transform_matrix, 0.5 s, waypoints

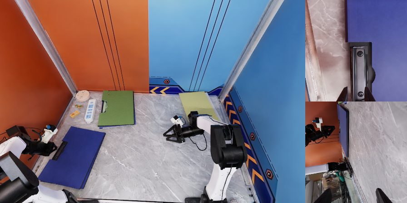R 311 -137 105, -7 94 -35, 2 -35 -94, 55. L 272 489 71, 36 -7 -93, -22 -97 -2, 21. Camera -56 -40 835, 65 -2 -76, -2 -100 1
right matrix: 0.997 0.015 -0.073 0.311 0.074 -0.345 0.936 -0.137 -0.011 -0.938 -0.345 0.105; gripper: 0.055
left matrix: 0.905 -0.224 0.362 0.272 -0.214 -0.974 -0.068 0.489 0.368 -0.016 -0.930 0.071; gripper: 0.021

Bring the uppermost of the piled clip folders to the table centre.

right gripper: 0.056
left matrix: 0.908 -0.199 0.370 0.277 -0.211 -0.977 -0.009 0.492 0.363 -0.070 -0.929 0.047; gripper: 0.022
